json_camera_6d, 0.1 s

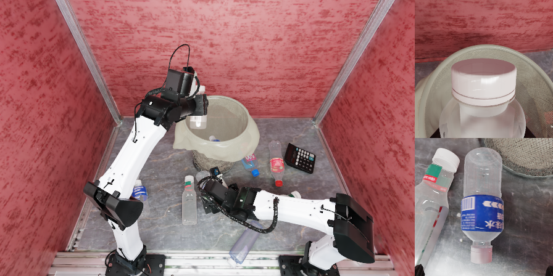R 37 219 800, -23 7 97, 92 -29 24, 89. L -31 -121 729, 34 -22 91, 94 6 -33, 55. Camera 880, 0 -63 -78
{"right": {"position": [0.037, 0.219, 0.800], "rotation": [-0.304, -0.953, 0.001, 0.924, -0.295, 0.242], "gripper": 0.089}, "left": {"position": [-0.031, -0.121, 0.729], "rotation": [-0.022, -0.973, -0.230, 0.941, 0.057, -0.333], "gripper": 0.055}}

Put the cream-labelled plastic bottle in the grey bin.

{"right": {"position": [0.038, 0.228, 0.800], "rotation": [-0.313, -0.950, 0.017, 0.924, -0.300, 0.235], "gripper": 0.090}, "left": {"position": [-0.001, -0.140, 0.740], "rotation": [-0.008, -0.951, -0.308, 0.932, 0.104, -0.347], "gripper": 0.014}}
